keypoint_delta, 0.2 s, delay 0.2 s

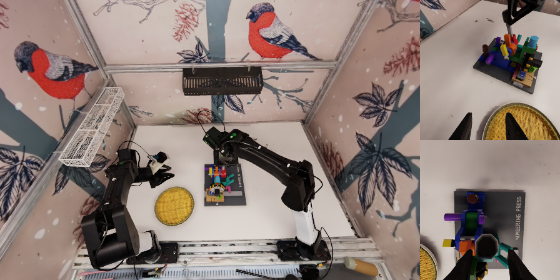R 57 707 454, 1 94 33, 100 -2 2, 36. L -184 700 398, 76 53 39, 46 -1 -89, 36. Camera 883, -1 77 64, 100 1 0

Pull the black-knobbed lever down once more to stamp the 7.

R501489496489499503498502502 L500500500498500505502499497
